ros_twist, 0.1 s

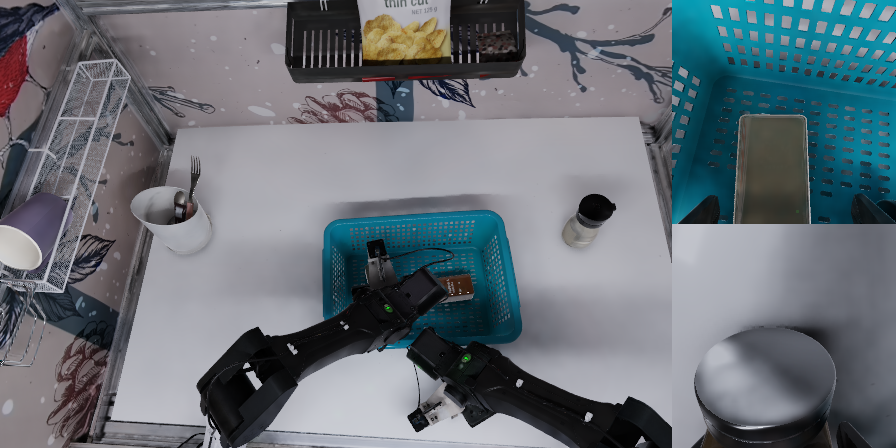R 169 -133 28, 10 -13 -99, 84 54 1, 59. L 354 27 55, 61 12 -78, 24 -97 3, 71. Camera -1 -2 1057, 44 12 -89, 6 -99 -10

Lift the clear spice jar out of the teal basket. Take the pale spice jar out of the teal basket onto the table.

right_twist: {linear: {x: 0.000, y: 0.000, z: 0.000}, angular: {x: -0.01, y: 0.02, z: -0.01}}
right_gripper: {position: 0.058}
left_twist: {linear: {x: -0.012, y: 0.008, z: -0.027}, angular: {x: 0.07, y: 0.09, z: 0.00}}
left_gripper: {position: 0.071}
